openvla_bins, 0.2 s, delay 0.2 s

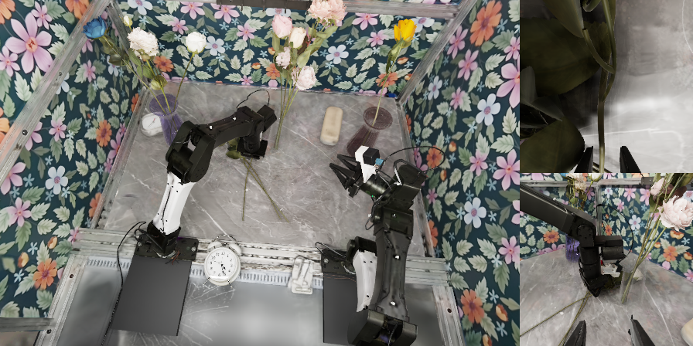R 218 -28 771, -73 -55 40, 68 -65 35, 34. L -27 -61 1067, 0 42 91, 97 21 -10, 22. Camera 946, 1 -46 -89

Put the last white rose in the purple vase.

128 128 128 128 128 128 92 128 127 128 128 128 128 59
